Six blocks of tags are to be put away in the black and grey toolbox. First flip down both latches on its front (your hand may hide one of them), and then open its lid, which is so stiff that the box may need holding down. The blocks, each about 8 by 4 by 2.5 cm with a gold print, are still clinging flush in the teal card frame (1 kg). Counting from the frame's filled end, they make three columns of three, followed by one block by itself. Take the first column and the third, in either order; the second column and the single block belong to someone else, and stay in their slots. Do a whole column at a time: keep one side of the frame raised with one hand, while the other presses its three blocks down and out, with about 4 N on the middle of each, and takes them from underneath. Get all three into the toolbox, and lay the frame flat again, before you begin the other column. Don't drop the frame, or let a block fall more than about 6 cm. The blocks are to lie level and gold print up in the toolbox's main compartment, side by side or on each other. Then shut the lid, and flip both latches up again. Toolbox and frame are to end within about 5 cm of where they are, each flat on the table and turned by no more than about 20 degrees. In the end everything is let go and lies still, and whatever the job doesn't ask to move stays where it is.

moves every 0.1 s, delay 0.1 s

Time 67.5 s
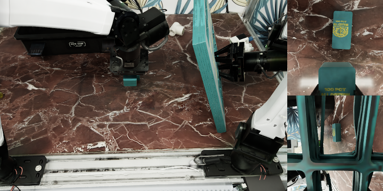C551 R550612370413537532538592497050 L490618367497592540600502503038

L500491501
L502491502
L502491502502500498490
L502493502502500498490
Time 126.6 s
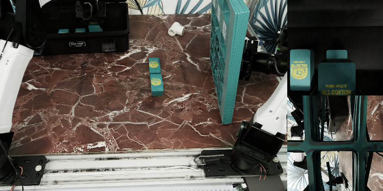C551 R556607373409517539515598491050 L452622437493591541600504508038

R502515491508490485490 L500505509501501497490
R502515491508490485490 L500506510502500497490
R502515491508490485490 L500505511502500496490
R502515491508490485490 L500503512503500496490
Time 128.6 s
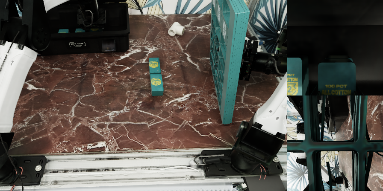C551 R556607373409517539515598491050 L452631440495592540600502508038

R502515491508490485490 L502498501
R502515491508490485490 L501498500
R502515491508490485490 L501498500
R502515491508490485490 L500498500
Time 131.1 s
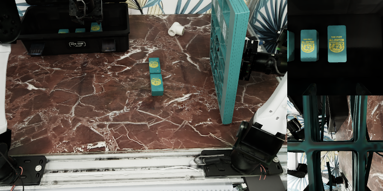C551 R556607373409517539515598491050 L453611422495589545600502507055

R502515491508490485490 L502481474505496498500
R502515491508490485490 L506486473503496499500
R502515491508490485490 L509491470502495499500
R502515491508490485490 L511496460500495500500
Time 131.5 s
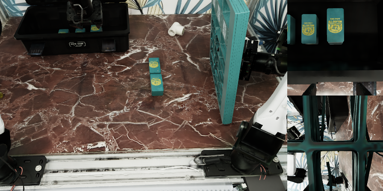C551 R556607373409517539515598491050 L455608412496589545600501508055

R502515491508490485490 L508493470501496500500
R502515491508490485490 L513492474502496499500
R502515491508490485490 L517494475502495500500
R502515491508490485490 L521498469501495500500
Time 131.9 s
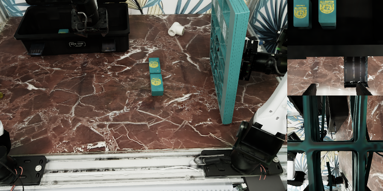C551 R556607373409517539515598491050 L460609402496590544600501508055

R502515491508490485490 L529499467500496500500
R502515491508490485490 L529499469500496501500
R502515491508490485490 L527499474500495501500
R502515491508490485490 L528501476500495501505
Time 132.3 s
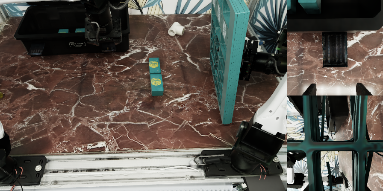C551 R556607373409517539515598491050 L472610392497590543600500507055

R502515491508490485490 L531504478500495502505
R502515491508490485490 L531508478499495503500
R502515491508490485490 L532511478498496503500
R502515491508490485490 L531510479498497503500
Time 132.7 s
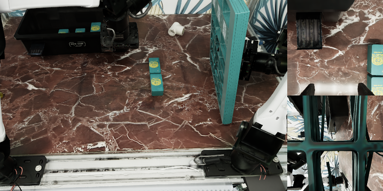C551 R556607373409517539515598491050 L485611385498591542600499507059

R502515491508490485490 L531509480499497503500
R502515491508490485490 L519506486500497503500
R502515491508490485490 L518510486500497503500
R502515491508490485490 L519514486500497503500
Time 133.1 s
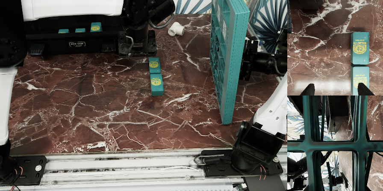C551 R556607373409517539515598491050 L497613380499591541600499505059

R502515491508490485490 L525516486501497503500
R502515491508490485490 L521515487501498503500
R502515491508490485490 L515516488500498503500
R502515491508490485490 L510514493501497503500
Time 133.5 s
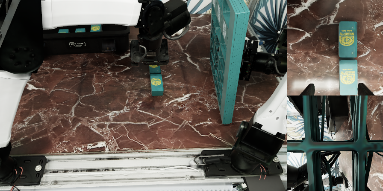C551 R556607373409517539515598491050 L505617375499591541600499504059

R502515491508490485490 L508513495501497503500
R502515491508490485490 L508513495501498503500
R502515491508490485490 L507512494501498503500
R502515491508490485490 L506510496502498503500
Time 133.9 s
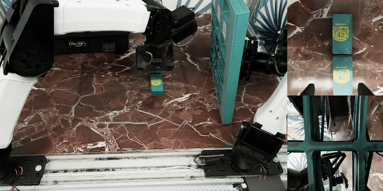C551 R556607373409517539515598491050 L509621374499592540600499504059

R502515491508490485490 L505509497502498503500
R502516491508490485490 L504508497502498503500
R502515491508490485490 L504508498502498503500
R502515491508490485490 L504508498501498503500
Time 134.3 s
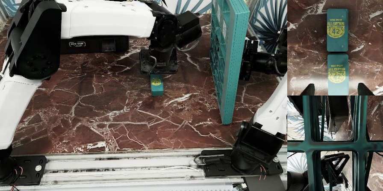C551 R556607373409517539515598491050 L511623372499592540600500504059

R502515491508490485490 L501507498501498503500
R502515491508490485490 L499506498501498503500
R502515491508490485490 L496505498501498503500
R502515491508490485490 L496505498501498503500
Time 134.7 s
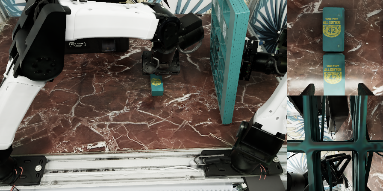C551 R556607373409517539515598491050 L513624372499591540600499505059

R502515491508490485490 L496505499501498503500
R502515491508490485490 L496505498501498503500
R502515491508490485490 L496505498501499503500
R502515491508490485490 L496505498500499503500
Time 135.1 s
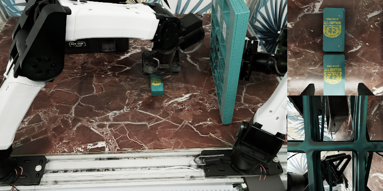C551 R556607373409517539515598491050 L513624372499591541600499505059

R502515491508490485490 L496504499
R502515491508490485490 L497503500
R502515491508490485490 L498501500
R502515491508490485490
